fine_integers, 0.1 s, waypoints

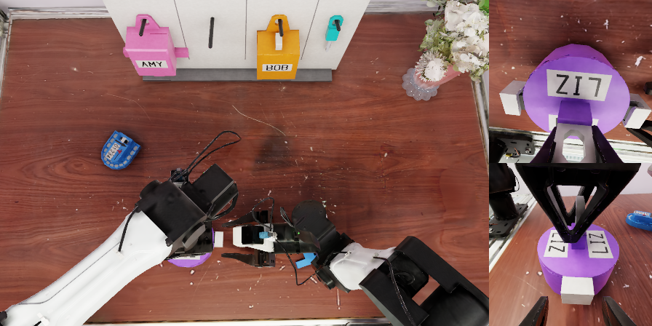R 202 27 59, 0 97 -26, 100 -1 -4, 50. L 198 106 100, -10 7 -99, 5 -100 -7, 28. Camera 159 2 859, 24 -1 -97, -2 -100 1
20184,2671,5855,-14232,-13626,-10521,4979,19794,10609,9961,-30691,-847,1450,2829

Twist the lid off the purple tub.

20408,2724,6173,-14313,-13527,-10736,4563,19787,10541,10007,-30742,-860,1394,0
